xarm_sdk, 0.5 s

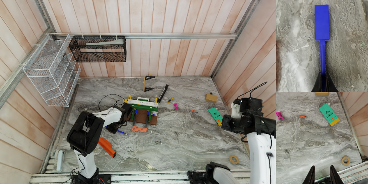R 197 -374 231, 44 -16 -89, -34 -94 0, 27. L 301 237 14, 19 45 -87, 92 -40 -1, 7. Camera -123 71 887, 63 -2 -78, -2 -100 0
right.set_servo_cartesian([197.1, -373.9, 230.7, -179.9, -27.7, -19.9])
right.set_gripper_position(241)
left.set_servo_cartesian([300.8, 236.8, 14.1, -179.3, -29.2, 66.2])
left.set_gripper_position(67)

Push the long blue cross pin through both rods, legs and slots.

right.set_servo_cartesian([197.0, -373.9, 230.7, -179.9, -27.6, -19.9])
right.set_gripper_position(244)
left.set_servo_cartesian([303.4, 233.9, 47.5, -180.2, -28.9, 66.7])
left.set_gripper_position(0)
